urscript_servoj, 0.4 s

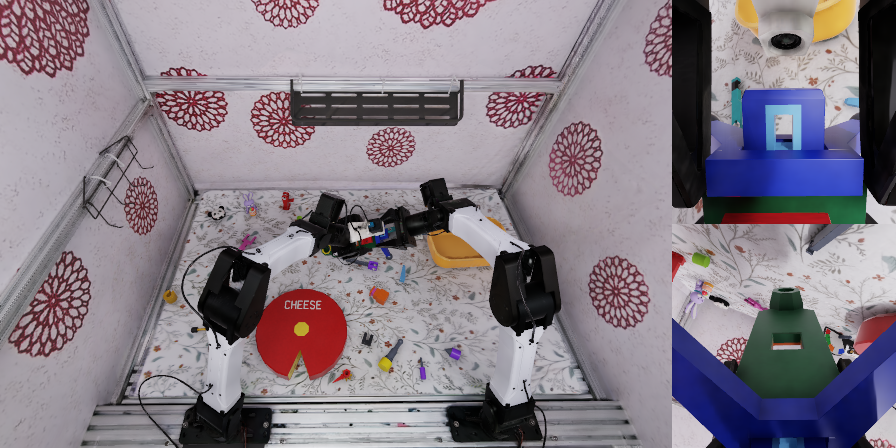R joints 12 116 94 -38 -53 101, 428 -65 164, 11 84 -53, -93 -11 -36, 55. L joints -29 118 88 -13 28 52, 438 -32 131, 33 -73 -60, -92 -11 -38, 60. Camera -129 61 885, 64 -1 -77, -1 -100 0
servoj([0.2169, 2.0327, 1.6378, -0.6665, -0.9311, 1.7610]) # right
rq_move(95) # right
servoj([-0.5109, 2.0594, 1.5349, -0.2332, 0.4862, 0.9016]) # left
rq_move(80) # left

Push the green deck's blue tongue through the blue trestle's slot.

servoj([0.2157, 2.0335, 1.6362, -0.6640, -0.9284, 1.7660]) # right
rq_move(42) # right
servoj([-0.5122, 2.0594, 1.5349, -0.2352, 0.4821, 0.9016]) # left
rq_move(116) # left
